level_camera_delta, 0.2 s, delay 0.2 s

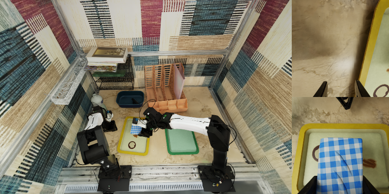R -57 760 379, -65 75 8, 12 0 99, 59. L -259 818 418, 23 96 17, 97 -24 2, 38. Camera 882, -2 75 67, 100 3 0

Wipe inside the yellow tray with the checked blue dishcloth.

R500500500500500500459 L522495482475521481499
